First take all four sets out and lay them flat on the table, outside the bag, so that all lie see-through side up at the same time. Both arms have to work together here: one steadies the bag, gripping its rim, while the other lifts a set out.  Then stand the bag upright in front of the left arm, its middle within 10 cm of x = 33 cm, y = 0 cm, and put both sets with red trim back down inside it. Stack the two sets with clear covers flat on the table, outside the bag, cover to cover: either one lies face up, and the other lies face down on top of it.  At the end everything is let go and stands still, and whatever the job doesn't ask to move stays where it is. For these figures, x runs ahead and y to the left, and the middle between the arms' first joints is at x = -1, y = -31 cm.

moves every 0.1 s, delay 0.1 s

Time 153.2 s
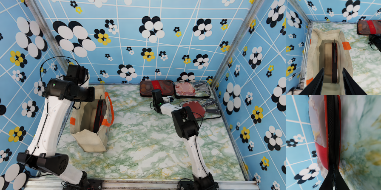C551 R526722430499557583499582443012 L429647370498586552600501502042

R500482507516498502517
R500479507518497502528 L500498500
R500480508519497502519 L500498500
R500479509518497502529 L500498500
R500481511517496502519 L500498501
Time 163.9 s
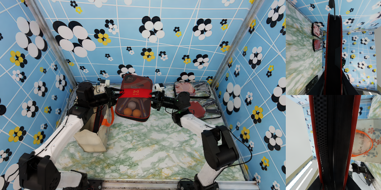C551 R499644369402485510485599499029 L478641372589515543517402498025

R500502499500499500526 L498499501
R499508501496499499500 L503495496
R499508500496499499500 L504495495
R499508500496499499500 L503495495
R499507500497499499500 L503495495
R499507501497499499500 L503495496
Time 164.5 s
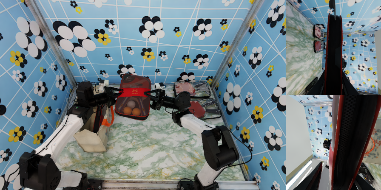C551 R499642368402484510484599501055 L476642374587516546518402500026

R499507500497499499500 L502495496
R514511499497503497500 L494492496502500504490
R528514498496506496500 L486489495502499508490
R528513497497506496500 L486487495501499508490
R525508500498512495493 L480480495503498510490
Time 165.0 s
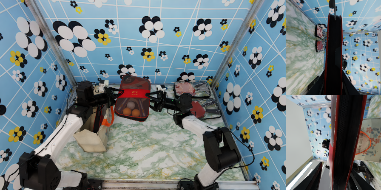C551 R505646367402486514486599497055 L475642374586521546523403501028

R516508501498516493493 L476480494503498512490
R515514503495522491491 L473480493502498514490
R516519508494526490495 L472480491501498515490
R517525512492529489492 L472483490500499516490
R516530513490530488494 L471488490498499516490
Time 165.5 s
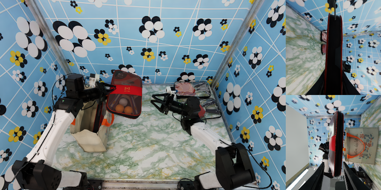C551 R512644366407492536492600500043 L464633374579532552539408497028

R518532512489530487491 L470494492496499517490
R521532511489530487494 L469499493495498518490
R529536510489530487491 L468501492494498520490
R534541509488530487494 L466500490494498521490
R540545507487528487491 L468501489495499521490
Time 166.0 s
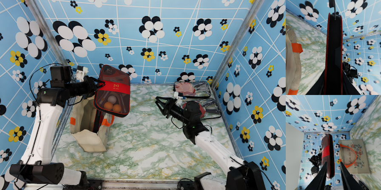C551 R519649366424506565501600492029 L450627373566548557560420498028

R543545505487525489493 L470504488495499521490
R540541504488521490500 L476508488494500518490
R540541502489519491493 L479510489494500517490
R543540502489518492494 L480511490494500516490
R545541500489517493500 L480510491495499516490
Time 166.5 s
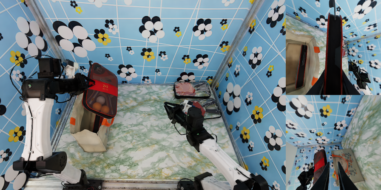C551 R533660366444520580505598480017 L440625371550562560578437500028

R536534500491513494500 L485509493496500513490
R535533499491513494493 L485509493496500513490
R536534498491513494493 L485509494497500513490
R542537497490515494500 L483509495497499515490
R534532497491512494500 L486508496497499512490
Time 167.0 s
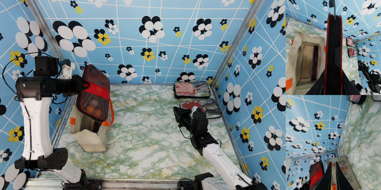C551 R547669366460529587505595471011 L433625368537570561588453501028

R533533496490512494500 L486508496498499512490
R535533496490512494500 L486508496498500513490
R541538495490514494500 L484508496499500515490
R534533495491511495500 L487506495499500513490
R532534495491509495495 L487504494500500513490
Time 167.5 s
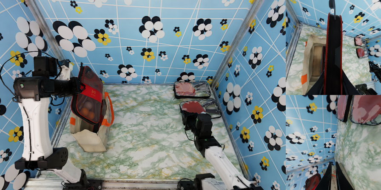C551 R560679365475538589502592462011 L427627367523575561595469502028

R534533496492509495495 L486503493500499514490
R539538495491509495500 L484502491500499516490
R529534495492507496500 L487502491500499513490
R527531496494504497496 L486502491500499514490
R527529498496503497500 L485503491500499515490
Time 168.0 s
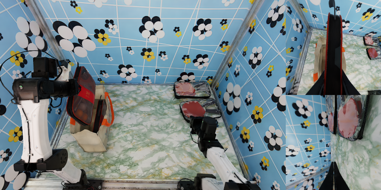C551 R572688363487546588500589454000 L421628365510577563599485503028

R534533498495503497500 L483502492501499517490
R525528497496501498500 L486501494501499514490
R522525498497499498500 L490498498502499510490
R523526498498498498500 L494496502503500506490
R529531498498499498500 L497498504502500503490
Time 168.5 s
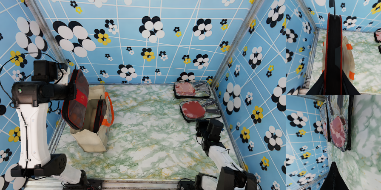C551 R585698363494550586497586449000 L417629362500579562600498503028

R521527497 L498498503
R520524498499498498500 L498498503
R522523500500497498500 L499498503
R527527499499498498500 L499499502
R521523499499498499500
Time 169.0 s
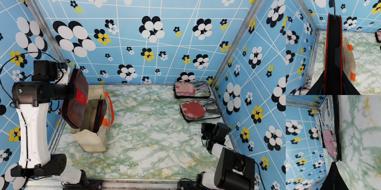C551 R597710361497555584494584445000 L417628363498578563600500503028

R511518506501497498500
R505514511502496498500
R504515513502497498500
R503509511502497498500
R502506511503498497500
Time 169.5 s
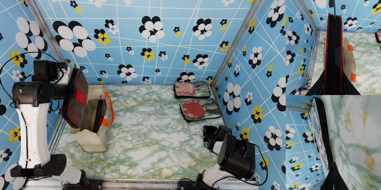C551 R601718363497556583494583444000 L417628363498578563600500503028

R501505511502498497500
R501508510501498498500
R500508509
R499508508
R498509507
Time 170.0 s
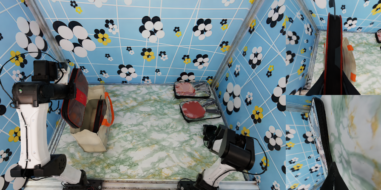C551 R602720366497554584495584446000 L417628363498577563600500503028

R498509507
R498507505
R499505503
R499504502
R499505501
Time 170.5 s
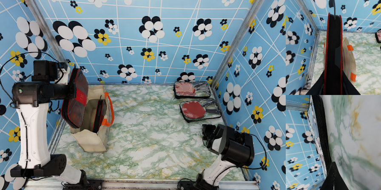C551 R602721367496553584496584446000 L417628363498577563600500503028

R499505501
R499506501
R499505500
R499503500
hold
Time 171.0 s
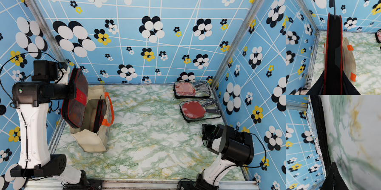C551 R601722368496554584496584446000 L417628363498577563600500503028

hold
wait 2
R500500507 L500514505496500500490
R501500514 L500528510491500500490
R501500515 L500529510491500500490
R501501515 L500534511491500499490
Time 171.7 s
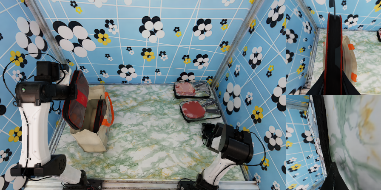C551 R602721372496553585498585447000 L417634364498581558600500503028

R500504514 L500539513493500499490
R500505511498501502500 L499535512494500500490
R500505513498501503500 L500532507
R500505515497502503500 L500528505
R500504518497502503500 L500534503
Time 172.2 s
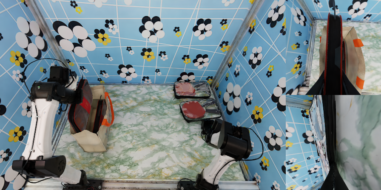C551 R602722378496553585499585447000 L417650367499587550600500503028

R500503520498501502500 L500537503
R500502515499501502500 L500526506503500500490
R499502514499502502500 L499526508503500500490
R496501514499502502500 L499528508504500500490
R495501514499502502500 L500530506504500500490
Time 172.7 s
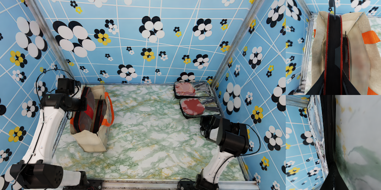C551 R602722385496554584499584446000 L417665367499587550600500503028

R493500514 L500534504
R492500514 L500533506503500500490
R490500516 L500536507504500500490
R491499513 L500522507503500500490
R492499511 L500523507504500500490
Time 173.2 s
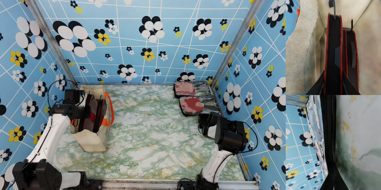C551 R600723388499555584498584445000 L417683366499587549600500503028

R493499509501499503500 L499524507504500500490
R493498509501498503500 L500524506503500500490
R493498509501498502500 L500527503
R493498509501498502500 L500527504
R493498509501498502500 L499520504
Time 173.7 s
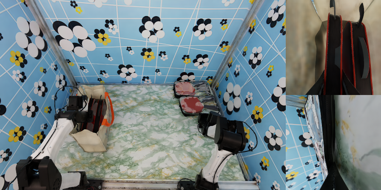C551 R600723388499555583497583445000 L417693367499586551600500502028

R493498509501498502500 L499512503
R493497509502498502500 L500500503501500500516
R493497509502498502500 L500497502500500500516
R493497509502498502500 L500498500499500500514
R493497509502498502500 L500503496496500500500
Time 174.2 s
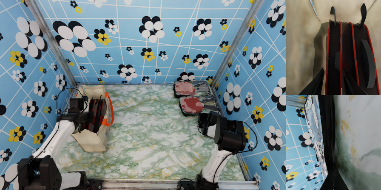C551 R600723388499556583497583444000 L417692370499582557600500502042

R493497509502498502500 L500492494494500500500
R493497509502498502500 L500479493493500500500
R493497509502498502500 L500467492493500500500
R493497509502498502500 L500481487490500500500
R493496509502498502500 L501489481487500500500
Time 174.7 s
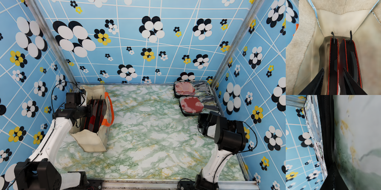C551 R600723388499556583497583444000 L417677374499577564600500502042

R493496509502498502500 L501491478484500500500
R493496509502498502500 L500483480485500500500
R493496509502498502500 L500479483485500499500
R493496509502498502500 L500484483484500499500
R493496509502498502500 L500496482482500499500
